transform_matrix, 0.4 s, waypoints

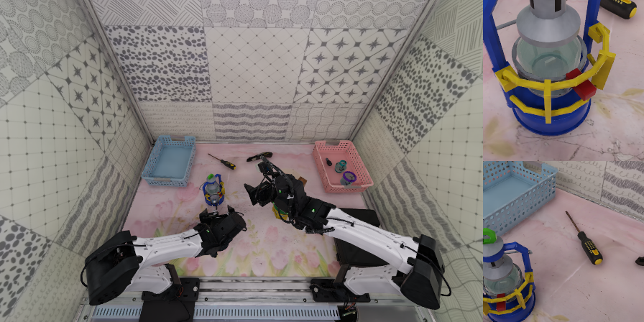R 298 2 271, 75 54 -38, 59 -81 0, 85. L 259 151 117, 86 15 -49, 18 -98 2, 84. Camera -112 59 886, 63 0 -77, 1 -100 1
right matrix: 0.304 0.585 0.752 0.298 0.224 -0.811 0.540 0.002 0.926 0.004 -0.378 0.271; gripper: 0.085
left matrix: 0.476 0.176 0.862 0.259 0.100 -0.984 0.146 0.151 0.874 0.016 -0.486 0.117; gripper: 0.084

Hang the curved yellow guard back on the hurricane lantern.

right matrix: 0.305 0.586 0.751 0.298 0.226 -0.810 0.541 0.002 0.925 0.005 -0.380 0.270
left matrix: 0.482 0.201 0.853 0.256 0.084 -0.979 0.184 0.160 0.872 -0.017 -0.489 0.116; gripper: 0.085
